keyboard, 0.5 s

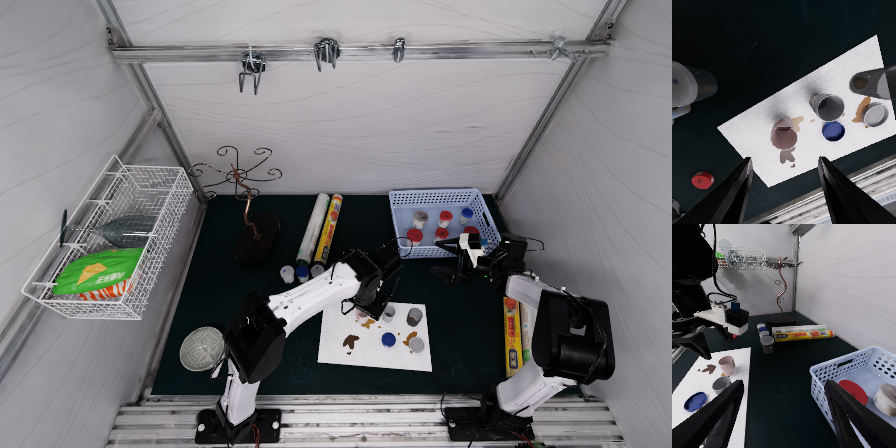R 278 735 462, -94 8 33, 33 1 94, 82. L 73 797 349, 10 99 13, 83 -1 -56, 69. Camera 905, -1 78 62, 100 1 0

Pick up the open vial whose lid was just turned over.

L> a2 f27 w2
